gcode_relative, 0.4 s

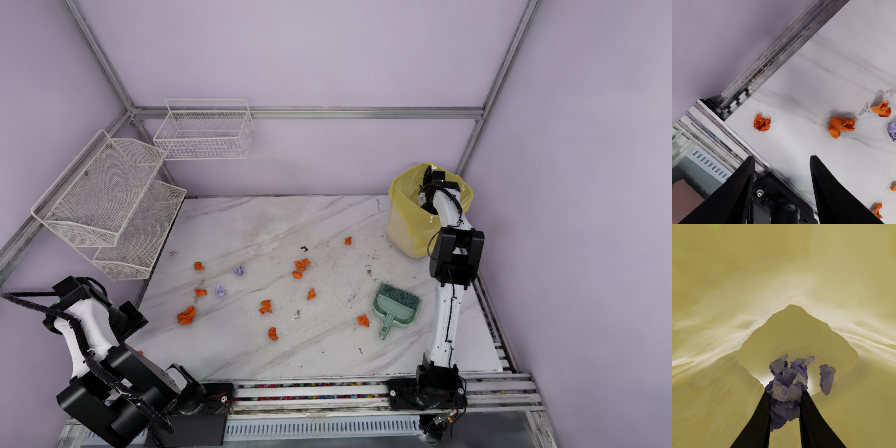R 520 -370 78, 24 8 -97, -13 -99 -11, 23. L 141 470 120, 13 15 -98, 74 -67 0, 52. Camera -130 -48 897, 63 -3 -78, -3 -100 2

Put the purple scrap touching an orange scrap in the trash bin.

T1 G91 G1 X-0.7 Y0.5 Z-0.8 A0.1 B0.0 C0.2 S19.7
T2 G91 G1 X0.0 Y0.0 Z0.0 A0.0 B0.0 C0.0 S52.1
